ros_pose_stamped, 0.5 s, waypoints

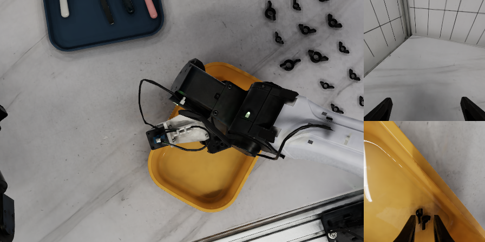R 259 -53 44, 22 20 -95, 97 2 23, 26. L 395 349 99, 89 33 -32, 35 -94 3, 91. Camera 156 8 772, 14 -3 -99, -29 -96 -1
right_pose: {position: {x: 0.2587, y: -0.0534, z: 0.0438}, orientation: {x: 0.684, y: 0.714, z: 0.151, w: 0.012}}
right_gripper: {position: 0.0262}
left_pose: {position: {x: 0.3950, y: 0.3486, z: 0.0992}, orientation: {x: -0.799, y: -0.154, z: -0.574, w: 0.093}}
left_gripper: {position: 0.0914}

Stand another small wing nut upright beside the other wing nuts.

right_pose: {position: {x: 0.2589, y: -0.0529, z: 0.0251}, orientation: {x: 0.684, y: 0.713, z: 0.156, w: 0.012}}
right_gripper: {position: 0.0268}
left_pose: {position: {x: 0.3950, y: 0.3486, z: 0.0992}, orientation: {x: -0.798, y: -0.154, z: -0.575, w: 0.093}}
left_gripper: {position: 0.0916}
